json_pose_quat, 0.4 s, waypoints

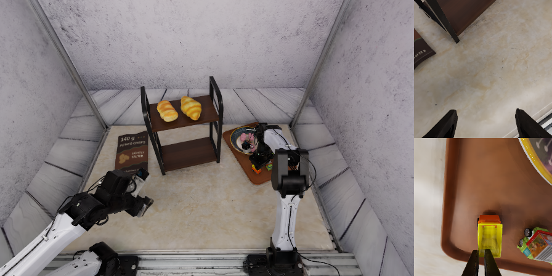R 409 -308 54, -5 1 -100, 60 -80 -4, 6. L 200 183 178, 49 -31 -81, -53 -85 0, 66. Camera -130 -59 886, 66 0 -75, -1 -100 -1
{"right": {"position": [0.409, -0.308, 0.054], "rotation": [0.012, -0.948, -0.317, 0.023], "gripper": 0.006}, "left": {"position": [0.200, 0.183, 0.178], "rotation": [0.086, 0.916, -0.261, 0.292], "gripper": 0.066}}

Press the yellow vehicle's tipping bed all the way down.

{"right": {"position": [0.408, -0.314, 0.047], "rotation": [0.002, -0.946, -0.323, 0.008], "gripper": 0.005}, "left": {"rotation": [0.086, 0.916, -0.261, 0.291], "gripper": 0.067}}
